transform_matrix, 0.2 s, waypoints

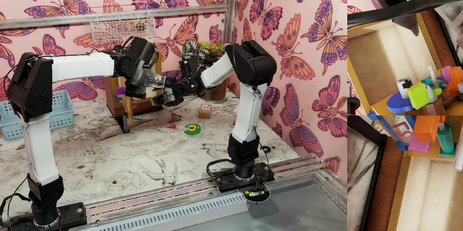R 385 -122 158, 65 63 -44, 38 24 90, 49. L 307 -43 265, 80 -27 -53, -44 33 -83, 82. Camera -685 148 715, 82 -26 -51, -30 -95 0
right matrix: -0.664 0.375 0.647 0.385 0.743 0.237 0.626 -0.122 0.081 0.896 -0.436 0.158; gripper: 0.049
left matrix: -0.403 -0.440 0.803 0.307 -0.903 0.333 -0.271 -0.043 -0.148 -0.834 -0.531 0.265; gripper: 0.082

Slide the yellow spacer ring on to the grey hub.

right matrix: -0.507 0.550 0.663 0.378 0.855 0.223 0.469 -0.141 0.110 0.805 -0.583 0.149
left matrix: -0.402 -0.439 0.804 0.307 -0.904 0.331 -0.271 -0.043 -0.147 -0.835 -0.530 0.265
